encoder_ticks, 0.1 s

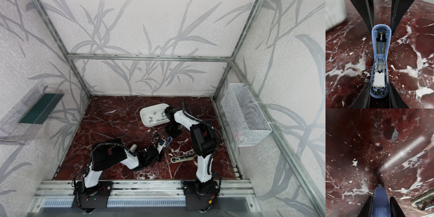R joints 24 112 80 -63 -6 67, 302 -148 56, -11 7 -99, -69 -73 2, 25. L joints -66 119 42 46 -23 -13, 240 -89 13, 66 -57 -49, -65 -76 1, 28. Camera -130 -64 901, 63 -2 -78, -1 -100 3
2320,3318,2958,1336,1978,2810,25,1300,3401,2523,2573,1790,1900,28

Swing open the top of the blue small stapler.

2321,3331,2946,1371,1994,2818,22,1300,3396,2517,2549,1778,1897,24
